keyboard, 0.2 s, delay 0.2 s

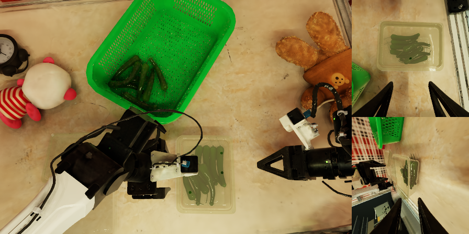R 198 650 74, -81 58 1, 58 81 3, 35. L -27 647 61, 48 87 0, 1 -1 -100, 72. Camera 749, 0 96 28, 100 0 0

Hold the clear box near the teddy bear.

R> d1 s2 j2 x1
